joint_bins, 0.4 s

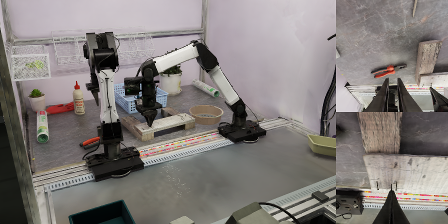R joints 74 125 105 -70 0 67, 118 101 73, 0 -1 -100, 11 -99 1, 0. L joints -6 92 78 -75 0 -5, 281 274 147, -1 0 -100, -3 -100 0, 20. Camera -931 530 587, 83 -41 -38, -44 -90 0

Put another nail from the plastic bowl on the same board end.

128 131 126 134 128 129 0 128 128 128 128 128 128 54
